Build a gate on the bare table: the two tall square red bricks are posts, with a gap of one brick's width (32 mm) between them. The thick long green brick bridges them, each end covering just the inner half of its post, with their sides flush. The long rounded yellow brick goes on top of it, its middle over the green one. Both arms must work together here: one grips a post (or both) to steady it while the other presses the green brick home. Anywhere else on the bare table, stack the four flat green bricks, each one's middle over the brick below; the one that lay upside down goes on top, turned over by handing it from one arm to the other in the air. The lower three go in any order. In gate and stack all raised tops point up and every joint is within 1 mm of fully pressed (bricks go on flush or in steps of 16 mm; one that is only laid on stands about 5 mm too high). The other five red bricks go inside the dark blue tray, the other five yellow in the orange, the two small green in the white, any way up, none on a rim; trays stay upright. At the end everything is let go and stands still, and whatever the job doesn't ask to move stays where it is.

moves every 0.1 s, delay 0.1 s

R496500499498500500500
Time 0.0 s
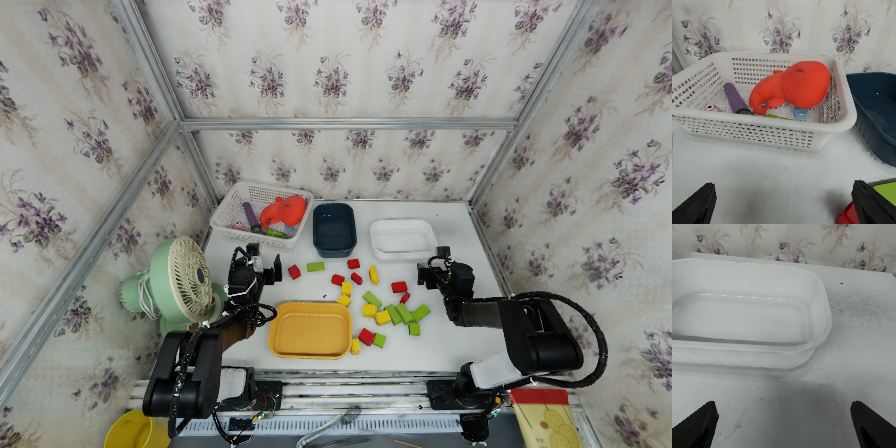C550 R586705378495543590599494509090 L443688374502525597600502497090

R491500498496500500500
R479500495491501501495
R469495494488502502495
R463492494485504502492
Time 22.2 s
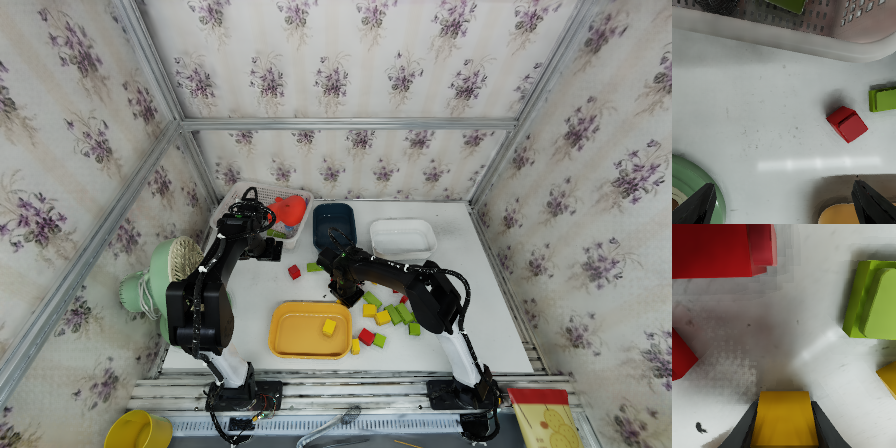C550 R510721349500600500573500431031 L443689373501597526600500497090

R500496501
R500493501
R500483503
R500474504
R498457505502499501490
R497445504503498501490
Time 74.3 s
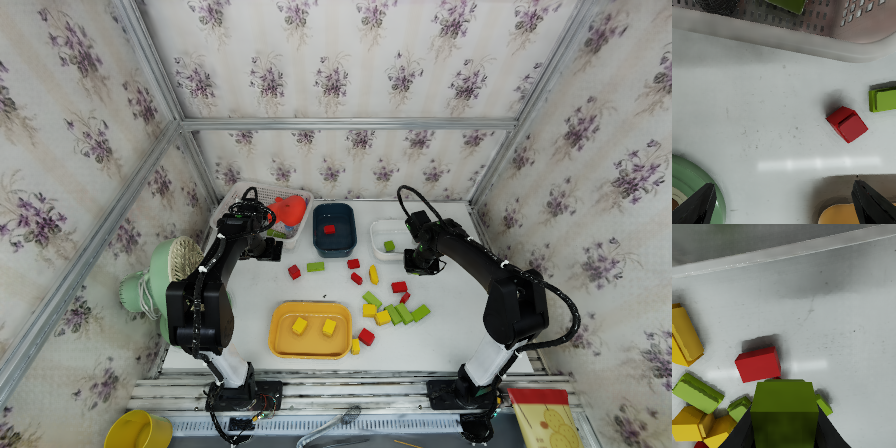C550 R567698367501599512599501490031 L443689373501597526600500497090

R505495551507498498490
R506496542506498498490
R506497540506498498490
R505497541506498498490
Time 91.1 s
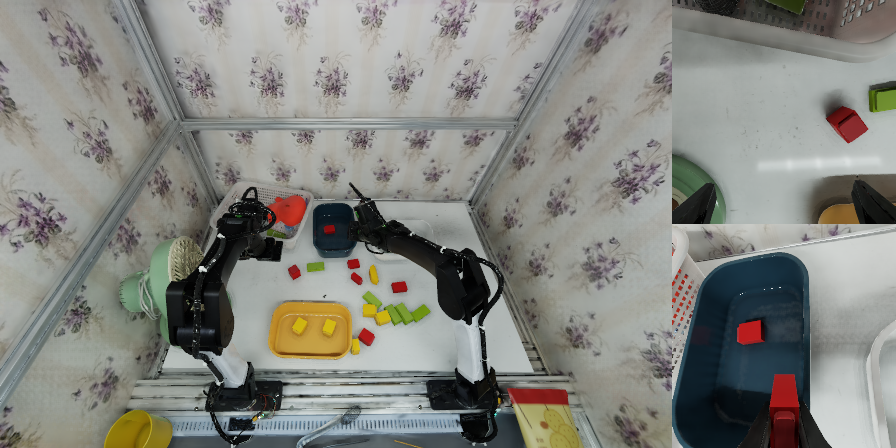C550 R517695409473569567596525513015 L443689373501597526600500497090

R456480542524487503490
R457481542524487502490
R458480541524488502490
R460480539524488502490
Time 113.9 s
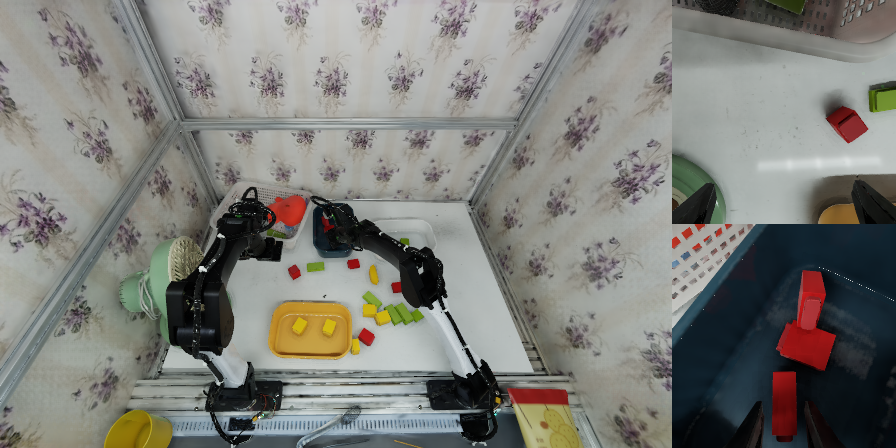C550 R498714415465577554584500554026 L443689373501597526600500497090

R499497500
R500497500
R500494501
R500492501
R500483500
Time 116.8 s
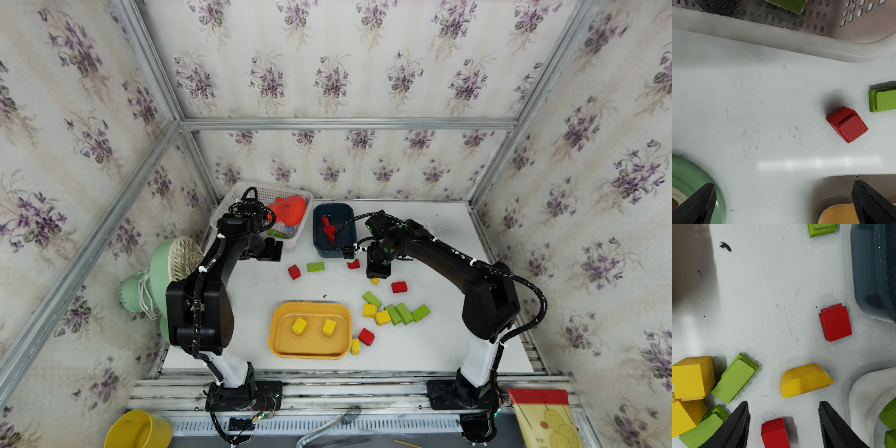C550 R531697362474596512507490599048 L443689373501597526600500497090

R517507466495484498500
R517508466496484499500
R519511463495484499500
R522514458494484499500
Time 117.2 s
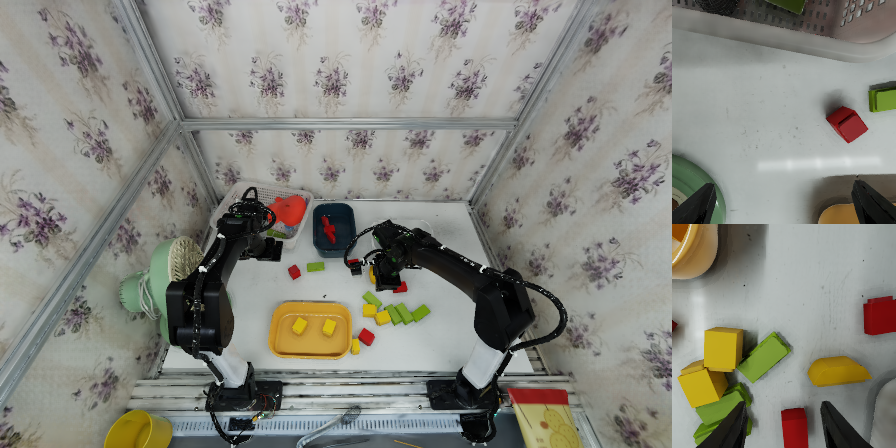C550 R536701353475597504492494599048 L443689373501597526600500497090

R517510465496486499500
R514508470496487500500
R512507473497489501500
R511507475496490501500
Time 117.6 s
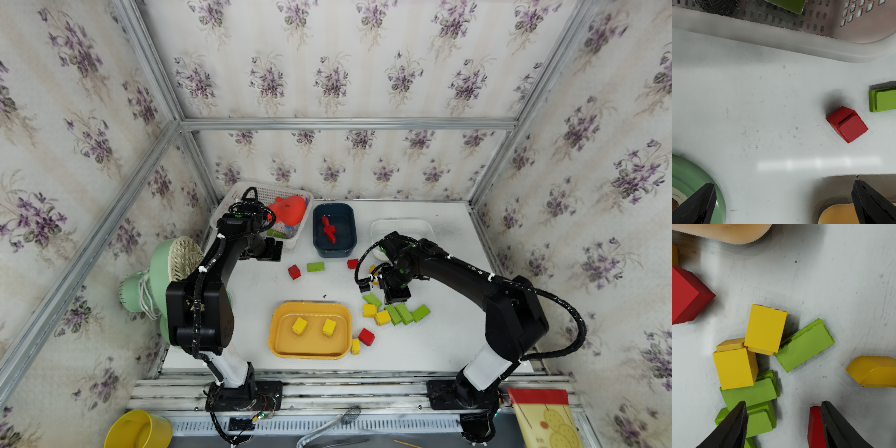C550 R541704345476597498480497598048 L443689373501597526600500497090

R510506477497492501500
R509504481497493501500
R508504481497494501500
R506502485497495501500
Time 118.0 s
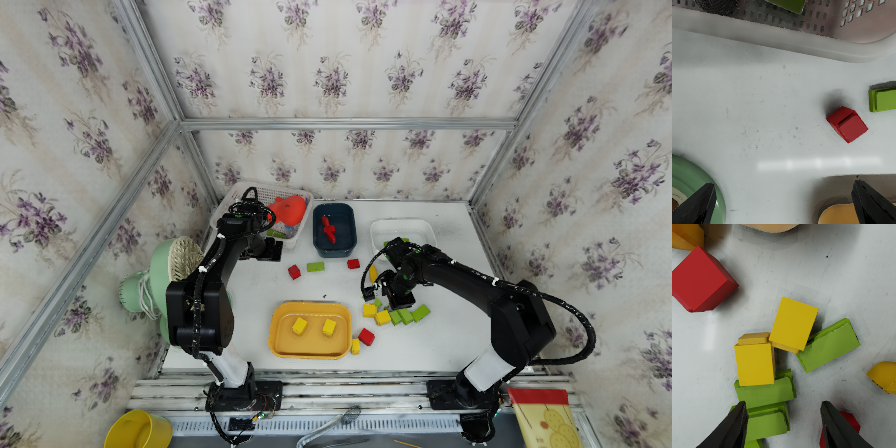C550 R543705341476597496474497597048 L443689373501597526600500497090

R507503484497496500500
R507503484496496500500
R508504482496496500500
R507503483496496500500
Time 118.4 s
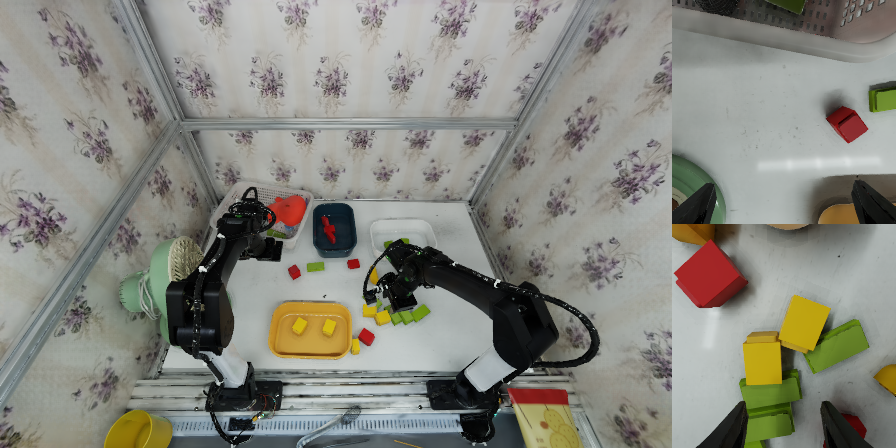C550 R543706339476597495471498596048 L443689373501597526600500497090

R507503484496497500500
R506501487497498500500
R505501488497498500500
R505501488497498500500
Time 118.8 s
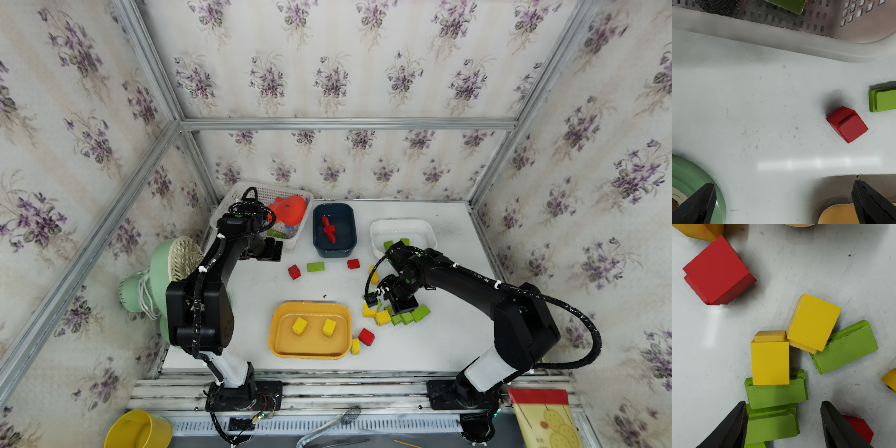C550 R544706338476597495470498595048 L443689373501597526600500497090

R505501489497498500500
R505501489497499500500
R504500490497499500500
R502500493
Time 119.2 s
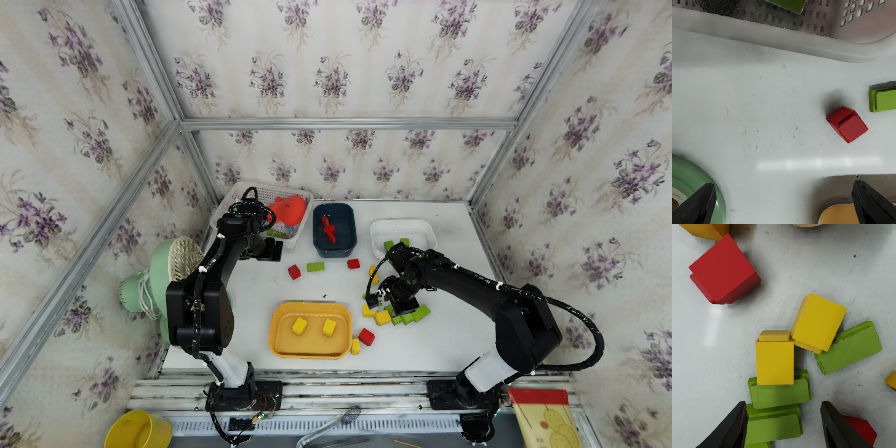C550 R544706337476597494469498595048 L443689373501597526600500497090

R502500495
R502501497
R501501498
hold
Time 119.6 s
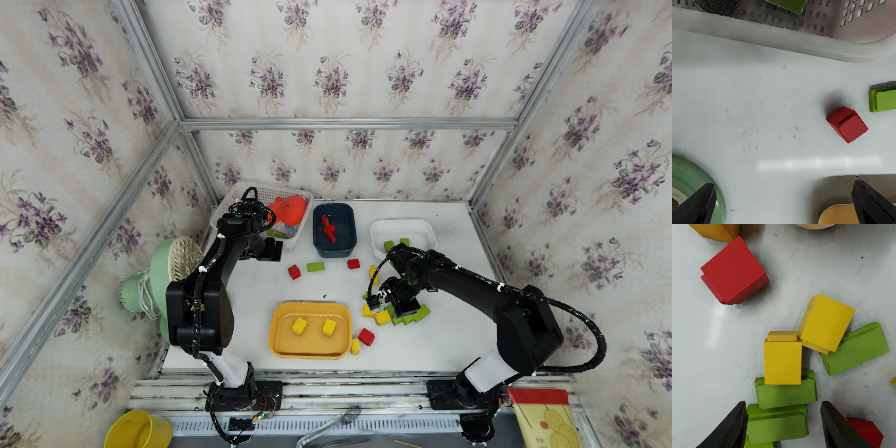C550 R545706336476597492468500595048 L443689373501597526600500497090

hold
hold
R498507499
R497513499
R495519499
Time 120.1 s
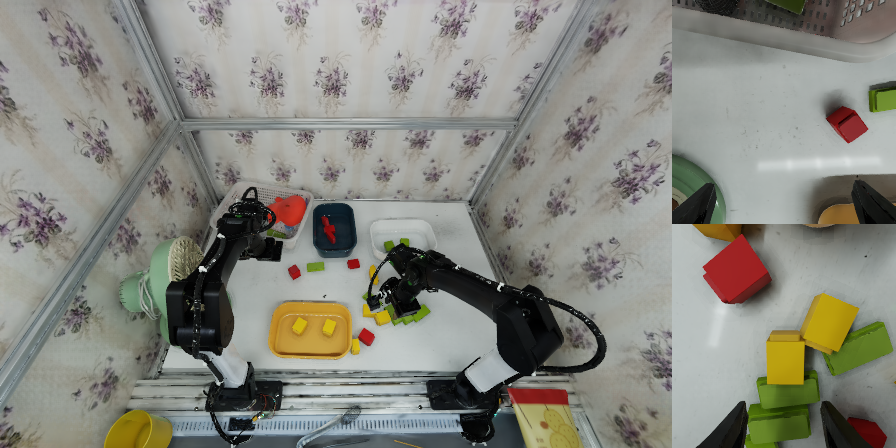C550 R545708335476597491468501595048 L443689373501597526600500497090

R493520501
R491520502
R490519503
R491516503
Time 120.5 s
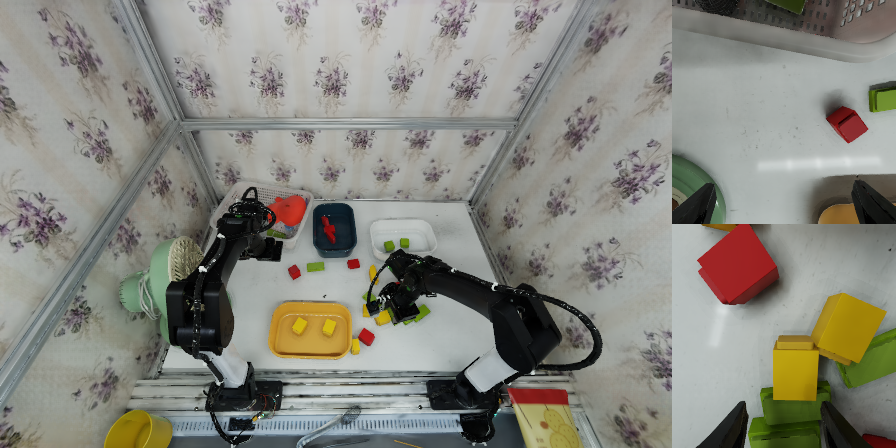C550 R545713334476597491468501595048 L443689373501597526600500497090

R492513503
R493512503
R494513502
R494514502
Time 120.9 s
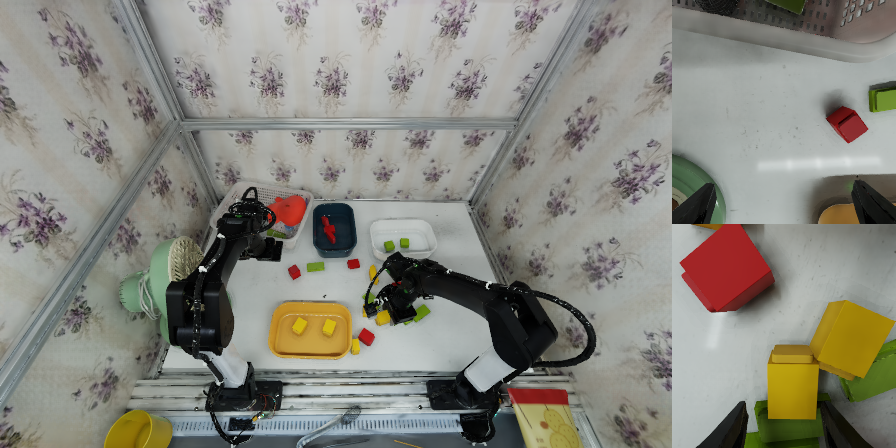C550 R543715334476597492468500595048 L443689373501597526600500497090

R495513501
R495510502
R496507502
R496506502
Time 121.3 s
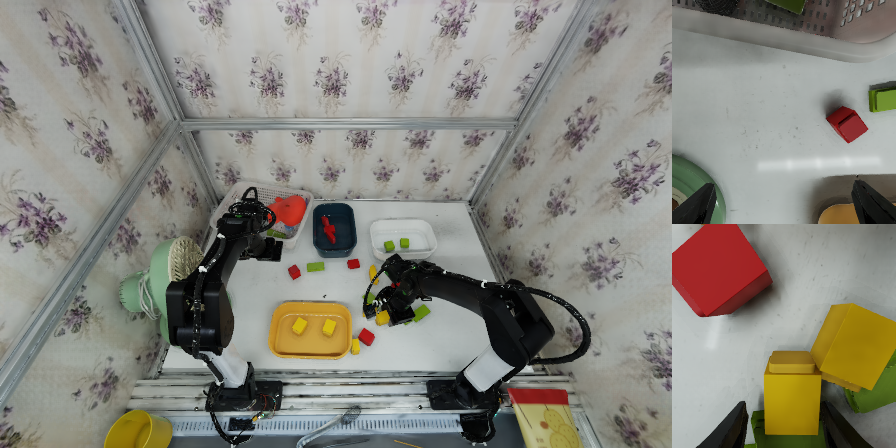C550 R543717334476597492468500595048 L443689373501597526600500497090

R497505501
R497506500
R498505500
R499503501
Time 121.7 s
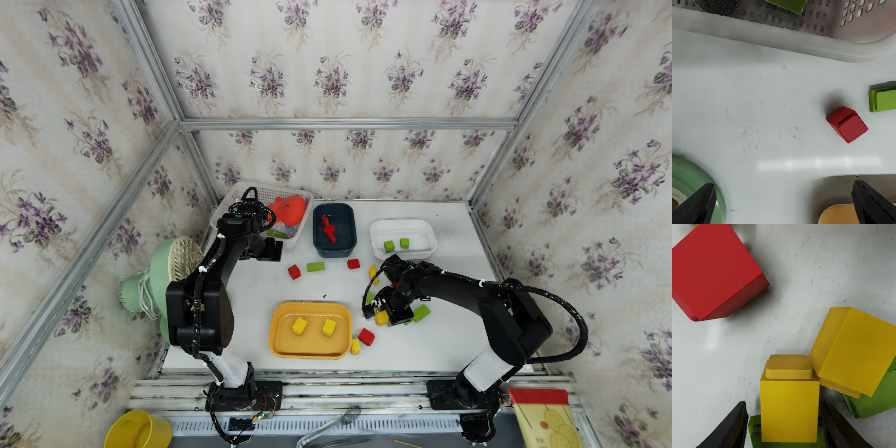C550 R542718334476597492468500595048 L443689373501597526600500497090

hold
hold
hold
hold
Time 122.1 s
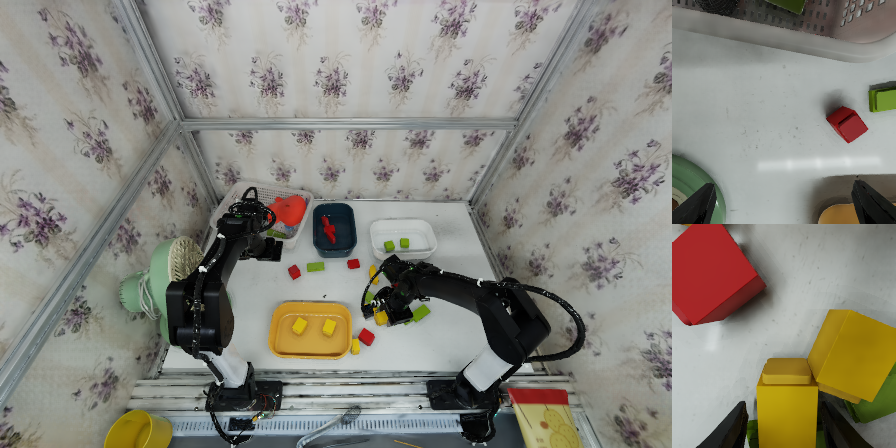C550 R542718334476597492469500595048 L443689373501597526600500497090

R501500500500499500460
R500500500500499500460
R500500500500499500470
R500500500500500500470
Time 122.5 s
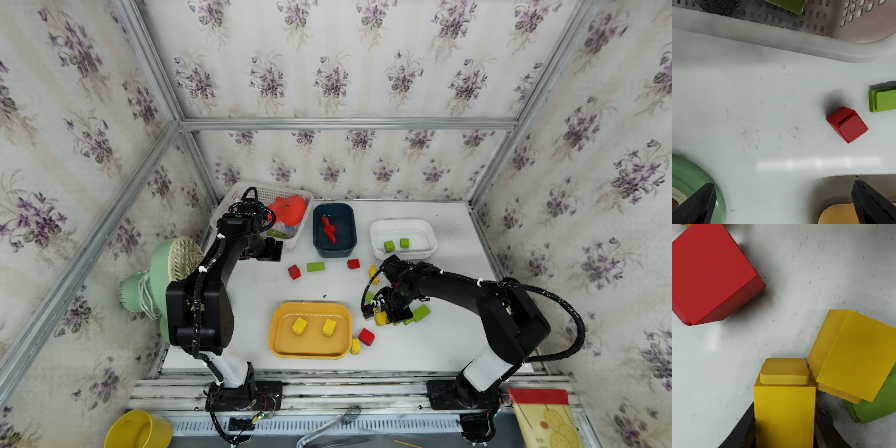C550 R542718334476597492469500595031 L443689373501597526600500497090

R500499500500500500470
R500497499
R500494498
R500485496
R500477494
R495461489
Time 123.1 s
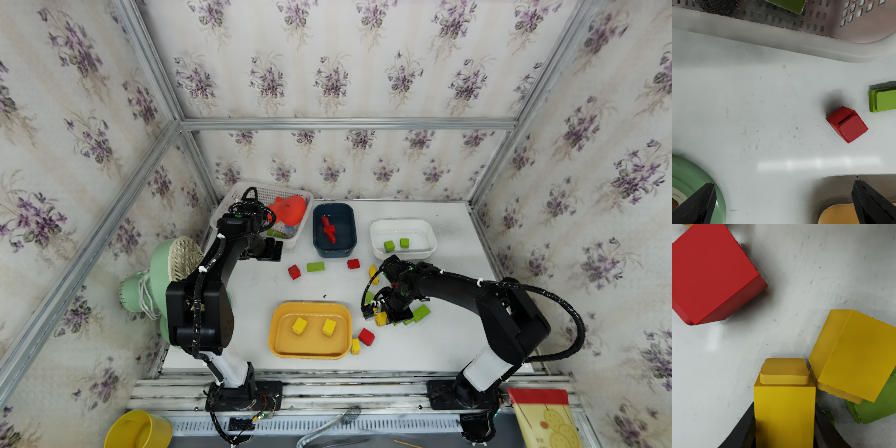C550 R542718333477597490468502595031 L443689373501597526600500497090

R488448488
R471442487
R460443484
R458457484
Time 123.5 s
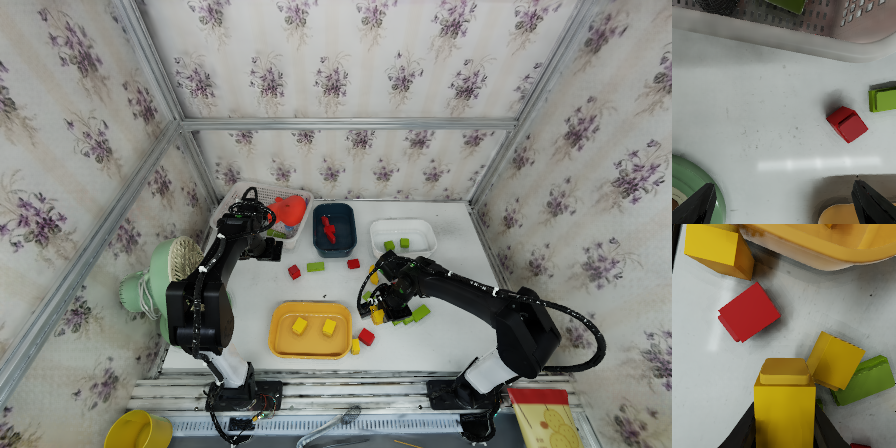C550 R533702330474596493465498594031 L443689373501597526600500497090

R462471485498504498490
R467483487497505497490
R477489492498505497490
R472490494500505498490
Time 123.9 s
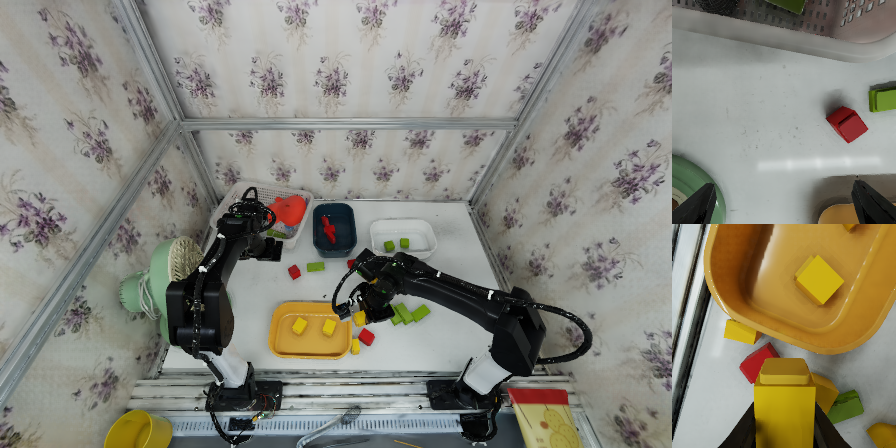C550 R520695325475596490464501593031 L443689373501597526600500497090

R467493495501505499490
R459495493501504500490
R467496495501503500490
R467497497502504501490
